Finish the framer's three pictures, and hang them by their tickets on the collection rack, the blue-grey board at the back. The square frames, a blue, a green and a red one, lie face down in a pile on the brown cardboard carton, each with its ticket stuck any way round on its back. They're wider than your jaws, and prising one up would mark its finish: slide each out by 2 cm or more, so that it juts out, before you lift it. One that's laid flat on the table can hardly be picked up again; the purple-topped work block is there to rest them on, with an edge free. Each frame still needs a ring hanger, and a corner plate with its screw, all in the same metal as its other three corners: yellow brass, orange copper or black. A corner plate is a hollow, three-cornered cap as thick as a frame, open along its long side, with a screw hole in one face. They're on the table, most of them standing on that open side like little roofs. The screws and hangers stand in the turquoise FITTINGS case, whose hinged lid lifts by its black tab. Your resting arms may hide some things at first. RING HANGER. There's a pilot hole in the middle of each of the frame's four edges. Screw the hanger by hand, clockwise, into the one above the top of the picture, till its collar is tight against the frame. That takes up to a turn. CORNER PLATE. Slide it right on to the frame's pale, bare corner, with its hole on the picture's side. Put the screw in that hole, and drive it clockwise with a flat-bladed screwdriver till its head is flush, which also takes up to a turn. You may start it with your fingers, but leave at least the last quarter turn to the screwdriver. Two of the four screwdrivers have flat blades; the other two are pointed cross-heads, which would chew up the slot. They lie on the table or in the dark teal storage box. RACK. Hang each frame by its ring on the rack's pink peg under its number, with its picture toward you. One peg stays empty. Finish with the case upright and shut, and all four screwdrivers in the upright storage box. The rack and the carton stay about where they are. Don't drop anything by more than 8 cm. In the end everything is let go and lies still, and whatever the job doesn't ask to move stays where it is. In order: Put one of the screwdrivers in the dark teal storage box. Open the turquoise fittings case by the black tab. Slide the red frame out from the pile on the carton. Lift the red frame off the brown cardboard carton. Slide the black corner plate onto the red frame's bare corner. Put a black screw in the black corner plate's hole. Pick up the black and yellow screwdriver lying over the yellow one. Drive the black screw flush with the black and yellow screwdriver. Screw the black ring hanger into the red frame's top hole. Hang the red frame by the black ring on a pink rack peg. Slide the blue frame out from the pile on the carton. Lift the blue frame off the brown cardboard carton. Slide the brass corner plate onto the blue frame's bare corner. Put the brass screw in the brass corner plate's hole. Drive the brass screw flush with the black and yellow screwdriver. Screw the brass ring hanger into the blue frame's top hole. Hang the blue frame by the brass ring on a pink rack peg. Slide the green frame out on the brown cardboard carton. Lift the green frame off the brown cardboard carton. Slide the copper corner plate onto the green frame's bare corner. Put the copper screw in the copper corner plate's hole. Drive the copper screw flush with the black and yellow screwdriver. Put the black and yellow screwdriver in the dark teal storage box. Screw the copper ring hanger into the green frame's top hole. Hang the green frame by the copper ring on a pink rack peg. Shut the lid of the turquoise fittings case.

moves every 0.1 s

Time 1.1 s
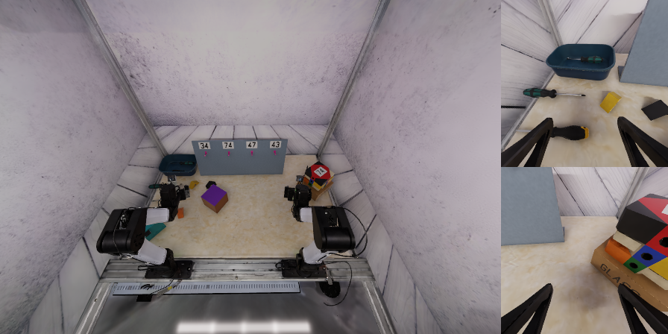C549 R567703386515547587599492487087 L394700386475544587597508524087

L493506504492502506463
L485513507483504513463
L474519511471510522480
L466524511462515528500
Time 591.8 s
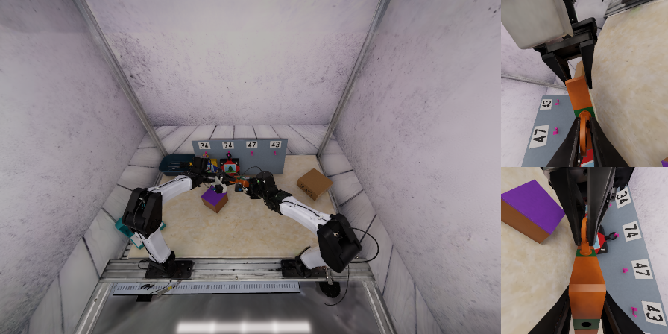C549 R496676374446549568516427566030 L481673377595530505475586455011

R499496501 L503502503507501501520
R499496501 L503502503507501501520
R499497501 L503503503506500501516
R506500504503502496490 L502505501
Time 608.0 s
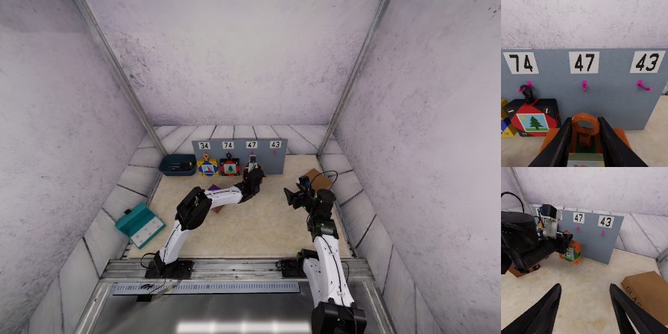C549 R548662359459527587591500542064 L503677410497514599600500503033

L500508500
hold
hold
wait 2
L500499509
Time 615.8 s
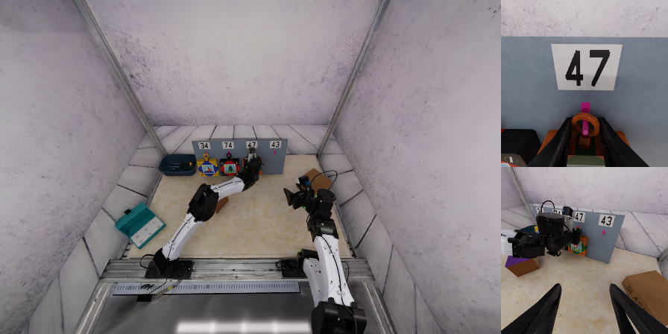C549 R548662359459527587591500543064 L502681432496513599600498504044

L500499500500500501521
L502499499
L505499497
L506499496
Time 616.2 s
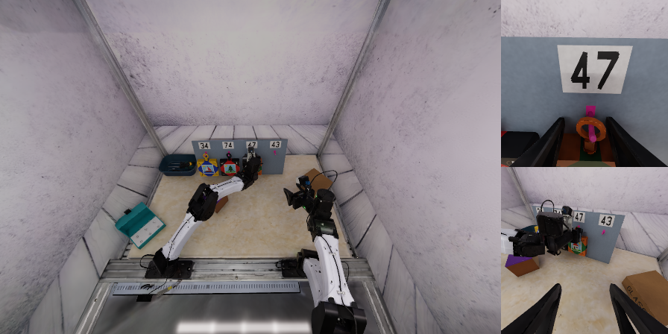C549 R548662359459527587591500543064 L501681433495513599600497505055

L505497487
L503496479500500500500
L502494467
L501482460502499498500
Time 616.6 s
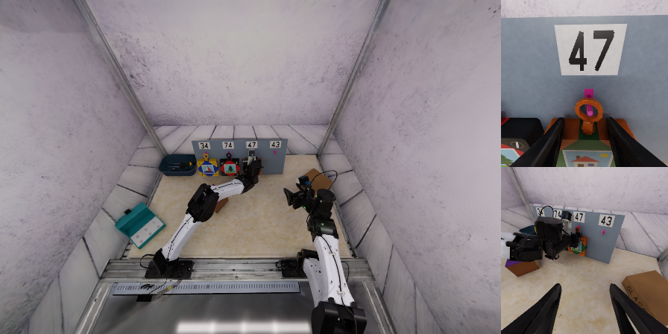C549 R548662359459527587591500543064 L502685428496515599600500504055

L502478461
L501475467503499497500
L497475480504498496500
L494476489504497496500
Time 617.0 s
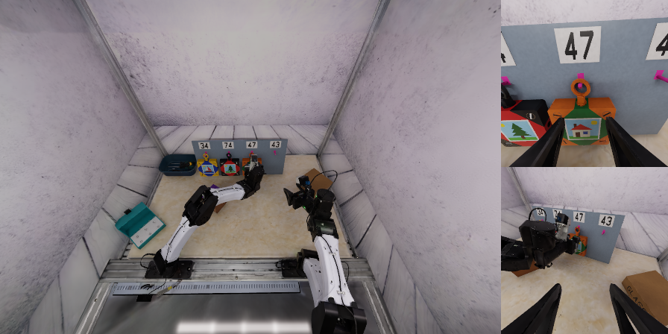C549 R548662359459527587591500543064 L504684418497516599600502502055

L493477495504497496500
L493479496504498496500
L493480496504498496500
L494480496503498496500
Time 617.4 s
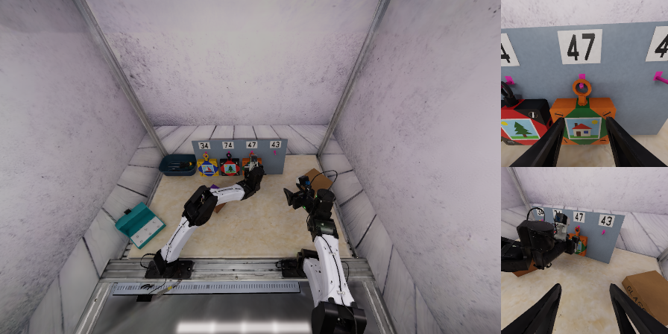C549 R548662359459527587591500543064 L504684418496515599600502503055

L495479497503498496500
L497483499503499497500
L499493499
L500503500
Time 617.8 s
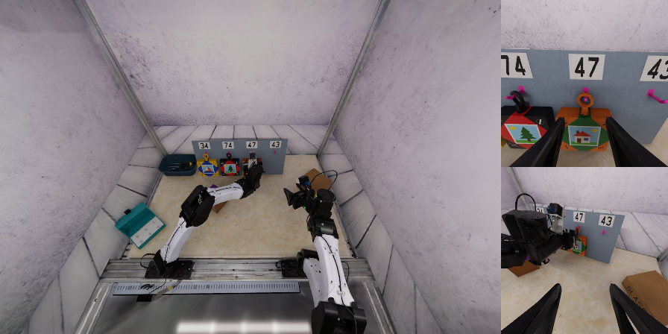C549 R548662359459527587591500543064 L503676417496511599600497505055

L501509500
L501509500
L501508500
L501507500
L501507500
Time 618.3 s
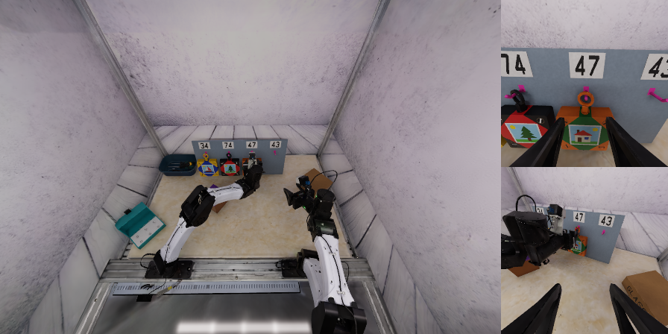C549 R548662359459527587591500543064 L503677417496512599600497505055

L501506500
L501506501
L501506501
L501506501
L487506498497501502490
L473506497496501503490
L446502495495500502494
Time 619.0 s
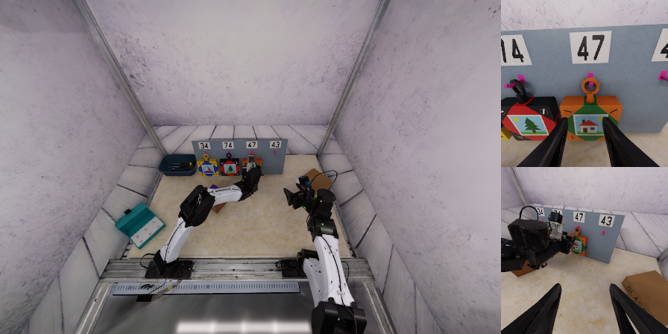C549 R548662359459527587591500543064 L498686415495518598600504504046

L426482498497498499500
L415465498500496495500
L416458497503495492500
L420467493503495492500
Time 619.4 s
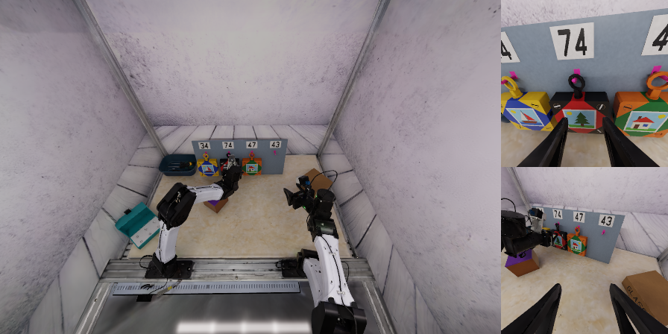C549 R548662359459527587591500543064 L469683414488524596599506511046

L423479489501495493500
L423487486500494494500
L421488484500493494500
L422486481502492494500
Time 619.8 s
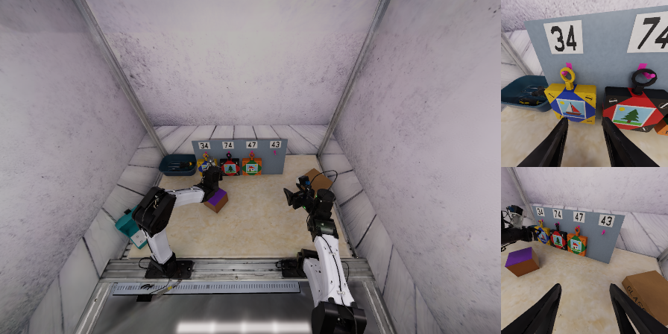C549 R548662359459527587591500543064 L441684408479530593598506521046

L422486480503492494500
L424488477503491494500
L425490474502491494500
L427492471502490495500
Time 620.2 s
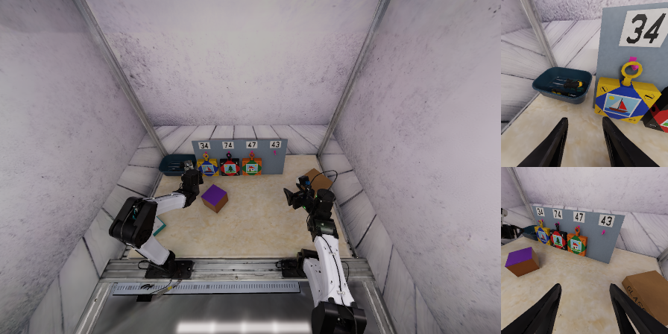C549 R548662359459527587591500543064 L413684400467533589594503534046

L428493468502490496500
L430497464501489496500
L431500461501489497500
L434502457500489498500
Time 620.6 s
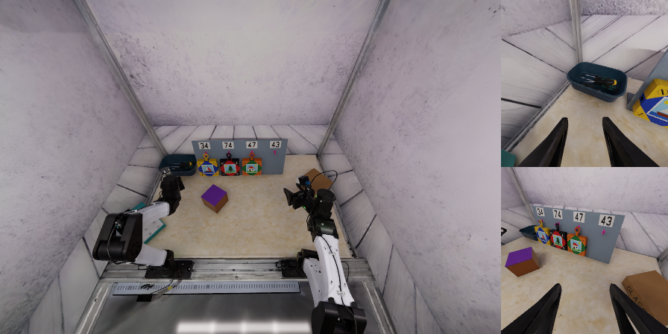C549 R548662359459527587591500543064 L387685387454535582587500549046

L435503454499489498500
L439505450499488499500
L442506447498488499500
L449511442497487498500
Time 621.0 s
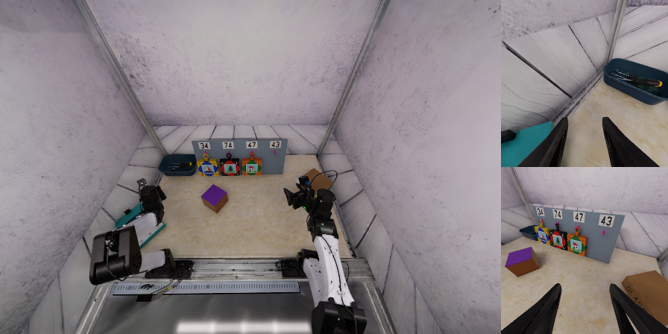C549 R548662359459527587591500543064 L364689368440538570576500565046

L452513440497487498500
L462513442498487498500
L469514446498488498500
L480510459499491499500
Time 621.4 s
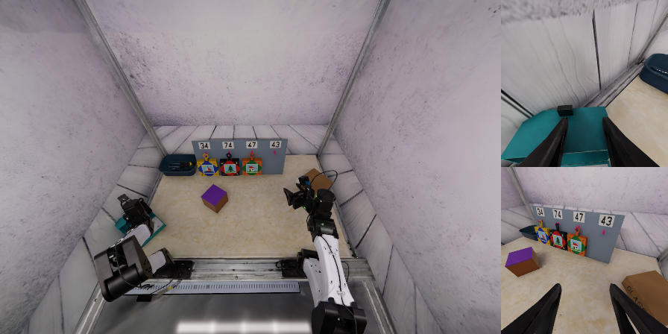C549 R548662359459527587591500543064 L350694348429542556562501578046

L486506468499493499500
L494501484
L498497494
L501496500
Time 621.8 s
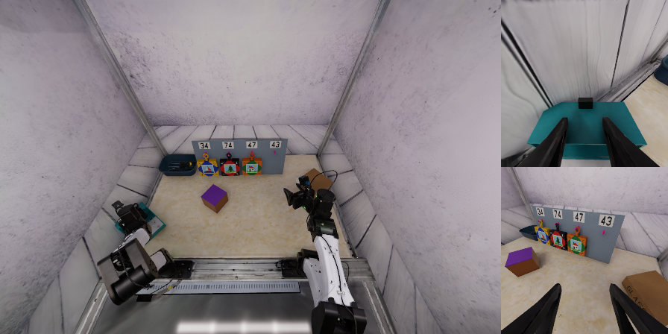C549 R548662359459527587591500543064 L347696342427544552558501581046

L501497500
L500495500
L500495500
L500496500
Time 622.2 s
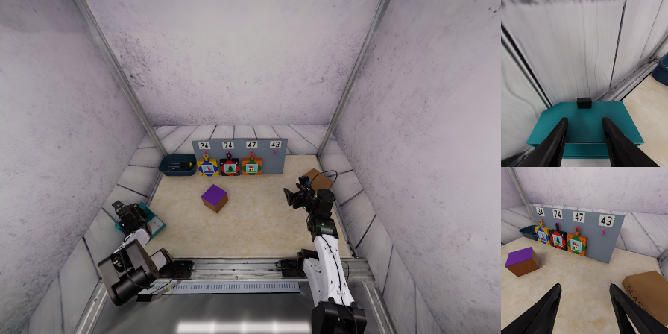C549 R548662359459527587591500543064 L348695342427544553559501581046

L500498500
hold
hold
L493502504501500501500
L487503508502499502500
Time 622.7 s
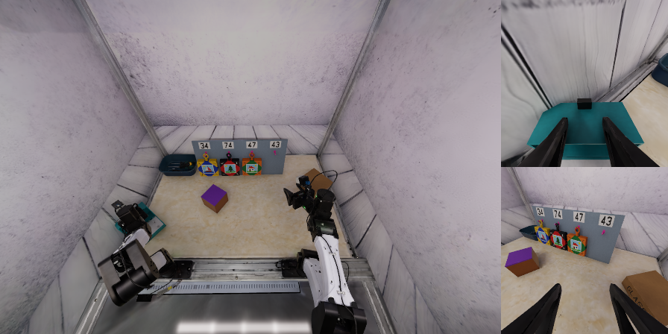C549 R548662359459527587591500543064 L347696342427544553559501581046

L488503509
L487499511503500502500
L488498511502500502500
L486500512
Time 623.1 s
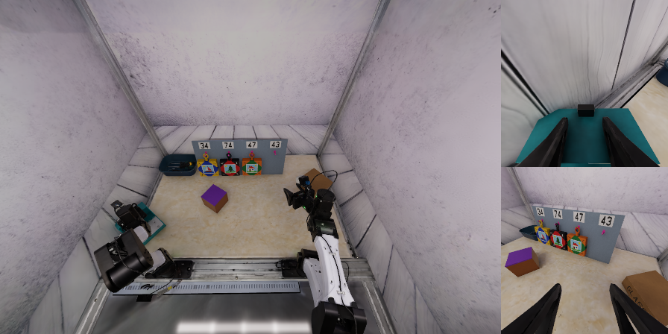C549 R548662359459527587591500543064 L344697344426542553558500581046

L488501511
L491501508
L493503506
L493505505
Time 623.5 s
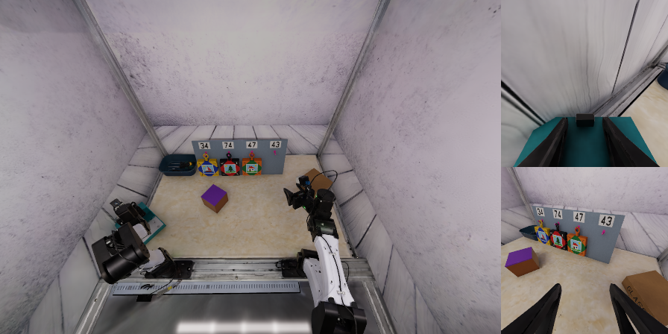C549 R548662359459527587591500543064 L341697346426540554558500581046

L492508505498500499500
L493510505497500498500
L495510503497500498500
L497509502497500498500
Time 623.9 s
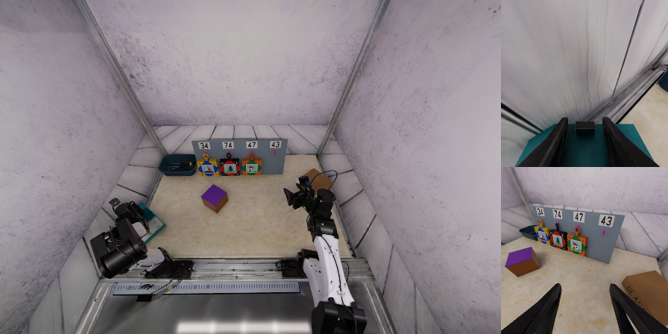C549 R548662359459527587591500543064 L339697348426539554559500581046

L499510500497500497500
L499510500497500497500
L499510500497500497500
L499510500496500498500
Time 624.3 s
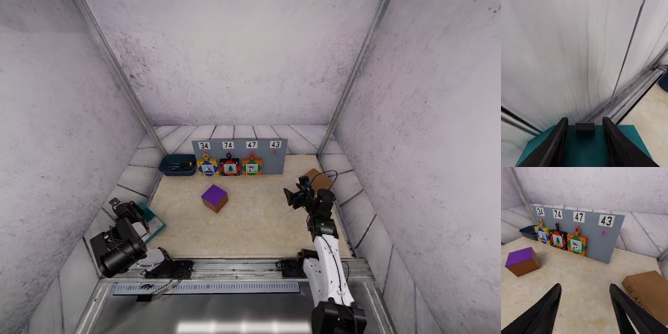C549 R548662359459527587591500543064 L339697348426540554559499581046

L500510499497500498500
L501509499497500498500
L502509498497500498500
L502509498497500497500
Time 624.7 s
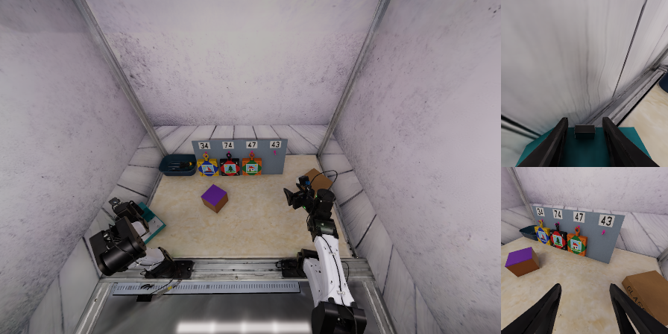C549 R548662359459527587591500543064 L338698348426539554559499581046

L502509497497500498500
L503508497497500498500
L503508497497500498500
L503508497497500498495
L503508497497500498495
L502508497497499498495
L502507496497499498495
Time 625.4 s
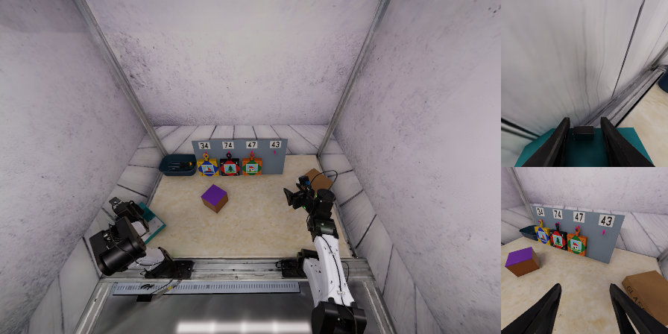C549 R548662359459527587591500543064 L339697349426539555559499580040

L501507496497499498495
L501507496497499498495
L501507496498499498495
L501507496498499499495
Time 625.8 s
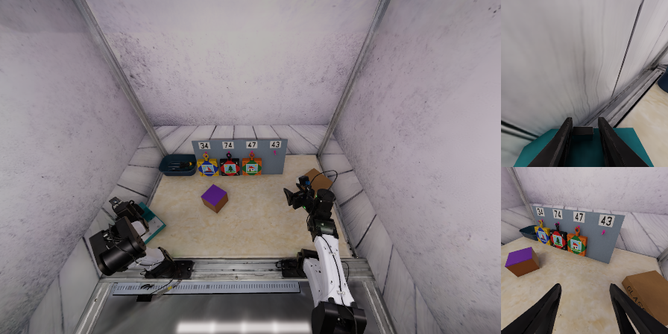C549 R548662359459527587591500543064 L339698349426540555560499580033

L501506496498499499495
L501506495498499499495
L502506496498499499495
L502507497498500498495
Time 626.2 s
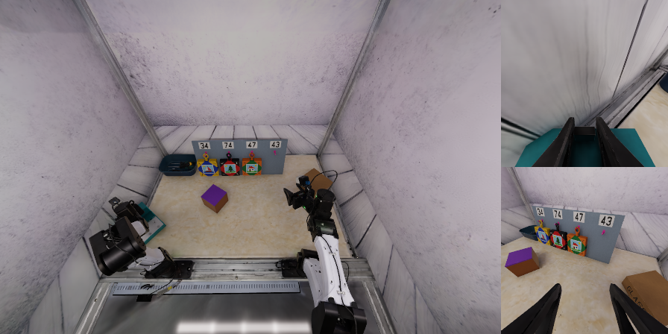C549 R548662359459527587591500543064 L338698349425540554558500581027

L502506497498500498495
L503507498498500498495
L503506498498501498495
L503506498498501498495
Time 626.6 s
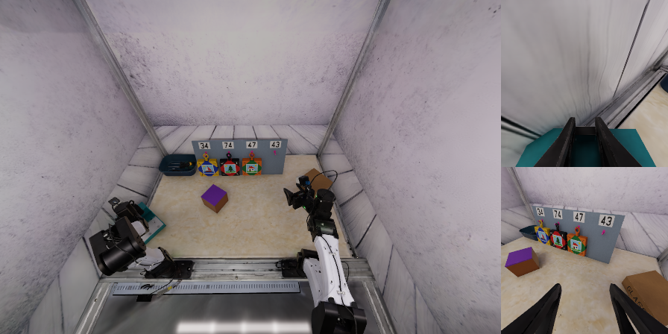C549 R548662359459527587591500543064 L338698348425540553558500581026

L503506498498501499508
L503506498
L503506498
L503506498
L503506498
L503506498
L503506498
L503506498
L503506498
L503506498
L503506498
L503506498
L503506498
L508508494495500495500
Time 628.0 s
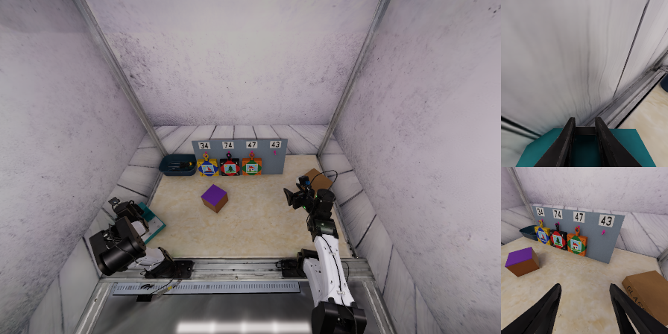C549 R548662359459527587591500543064 L338697348425540553558500581026

L513510489492500491500
L523512481487500486500
L530515475484499481500
L537516469482498478500
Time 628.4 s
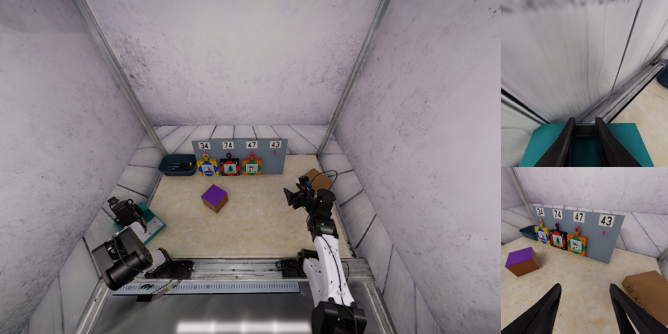C549 R548662359459527587591500543064 L342695345429548551559500581026

L541517464480498476500
L544516462481498477500
L545516462481498477500
L545517463483497479500
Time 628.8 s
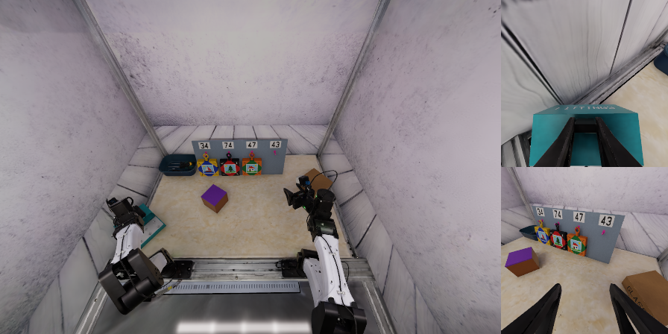C549 R548662359459527587591500543064 L352693338438564544558501581026

L543517464484497480500
L542518466486498481500
L541518468487498482500
L537517472488498484500
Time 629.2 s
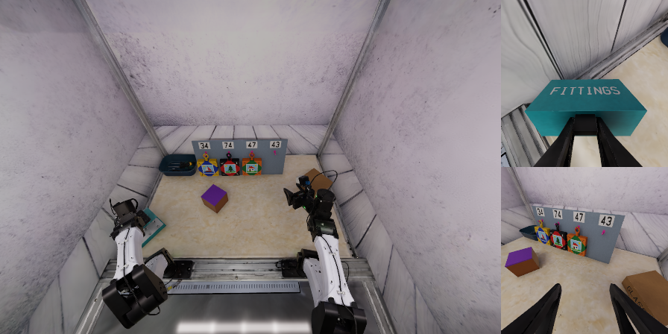C549 R548662359459527587591500543064 L363696330449578536558501581026

L535518475490498485500
L531520479491499486500
L526520484493499488500
L516514491497498492500
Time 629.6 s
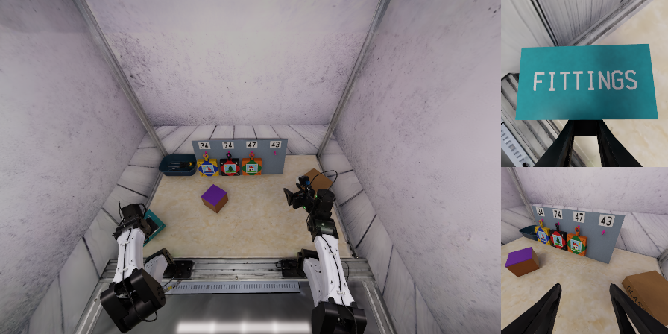C549 R548662359459527587591500543064 L375706321465591523560503580026

L507508497500497497500
L501500503503497500500
L499498504503497501500
L499498504503498501500
L499498504504498501500
L499498504503497501500
L499498504504497501500
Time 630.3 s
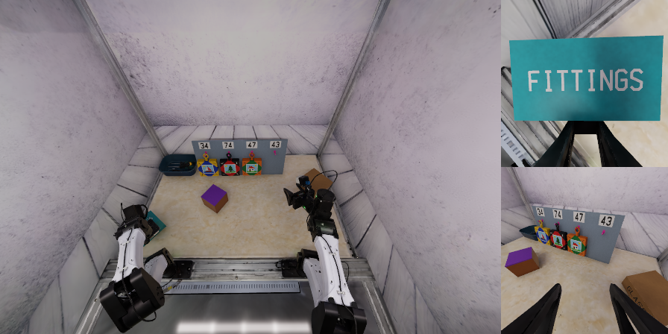C549 R548662359459527587591500543064 L376707320467592521560503580026

L499498504503497501500
L499498504503498500500
L499498504503498500500
L499498504503498500500
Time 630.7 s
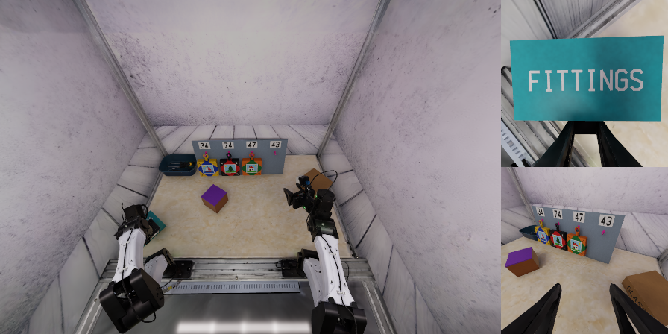C549 R548662359459527587591500543064 L376707320466592521559503580026

L499498504503498500500
L499498504503498500500
L499498504503498500500
L499498504503498500516
L499498504503498500516
L496494507504499502510
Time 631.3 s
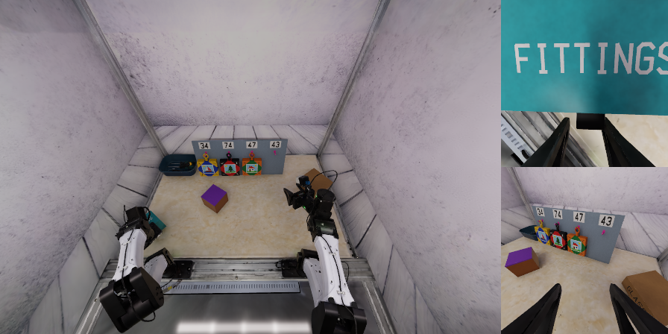C549 R548662359459527587591500543064 L379711316471595515557505582041

L489485517509501506500
L488485518509501506500
L488485517508501506500
L490487514507501505500
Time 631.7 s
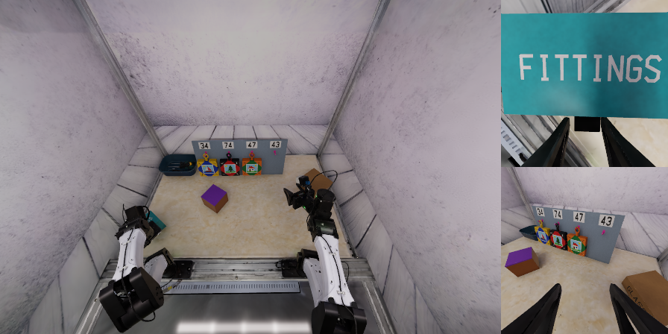C549 R548662359459527587591500543064 L378709318469593519557502582041

L493491509504501504500
L496496504
L498499501
hold
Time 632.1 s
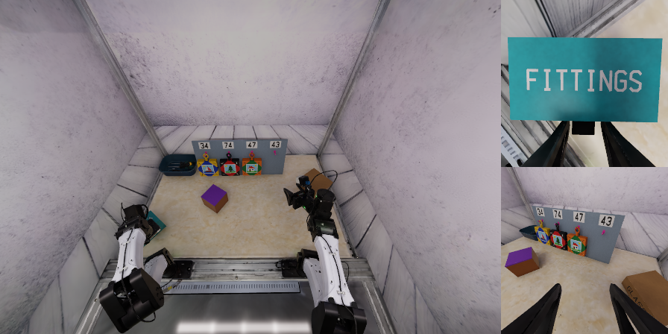C549 R548662359459527587591500543064 L376707320467592522557501582041

hold
hold
hold
L503491496
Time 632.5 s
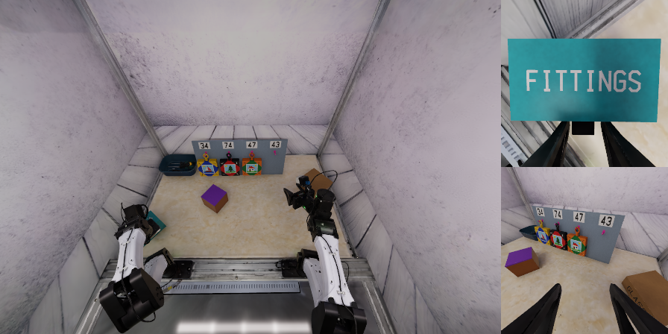C549 R548662359459527587591500543064 L376707321467592522558501582041

L505481493498500499500
L508472491
L510470489497499498500
L510476489496499498500
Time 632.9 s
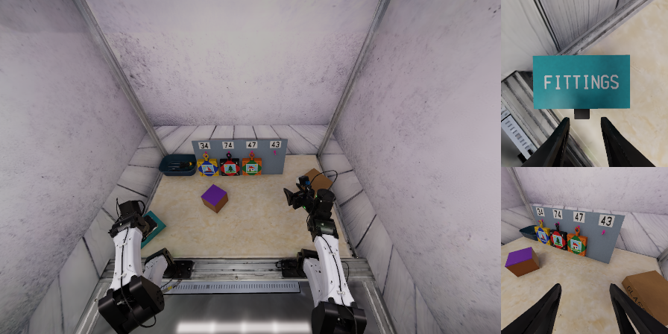C549 R548662359459527587591500543064 L377697321466591525559500581041

L509480490496499498500
L507491490497498498500
L505498491497498497500
L504504491497497497500
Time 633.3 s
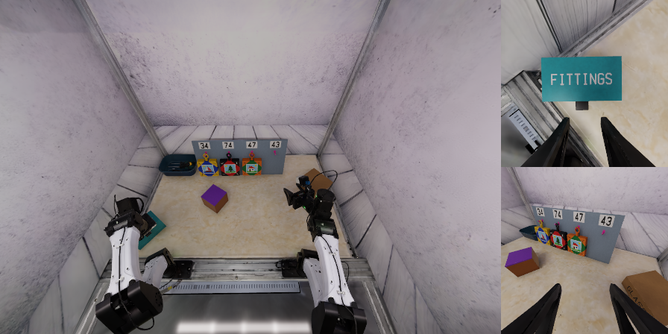C549 R548662359459527587591500543064 L378692320466591524560501580041

L504504493498498498500
L503503495498498498500
L503503495
L502502496
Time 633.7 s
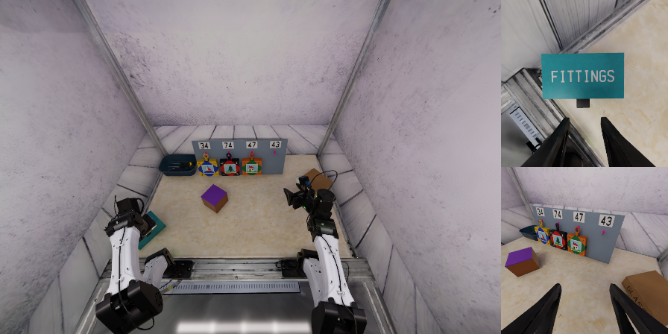C549 R548662359459527587591500543064 L378693319467592522559501581041

L502501497
hold
hold
hold
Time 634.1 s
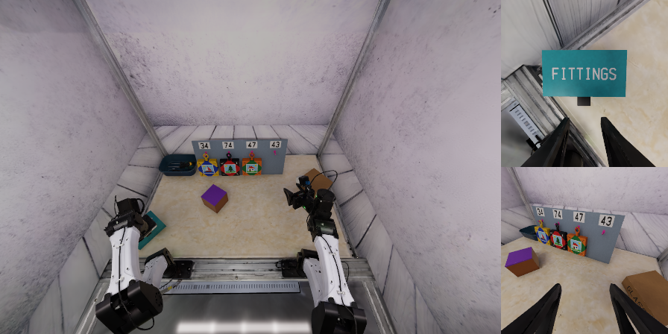C549 R548662359459527587591500543064 L379693319468592521558501582041

hold
hold
hold
hold
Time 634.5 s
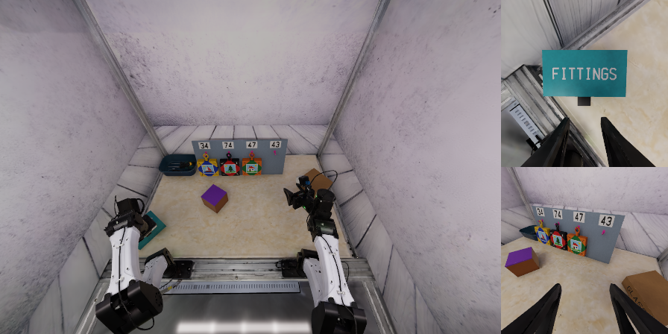C549 R548662359459527587591500543064 L379693319467592521558502582041

hold
hold
hold
hold
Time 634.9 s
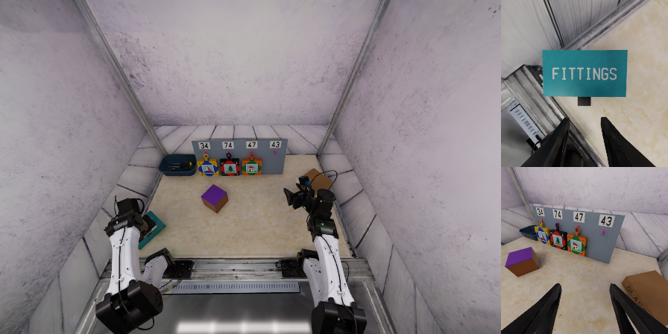C549 R548662359459527587591500543064 L379693319467592521558502582041

hold
hold
hold
hold
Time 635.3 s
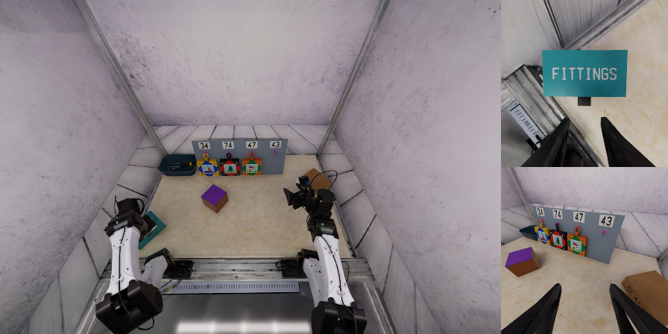C549 R548662359459527587591500543064 L379693319467592521558502582041

done
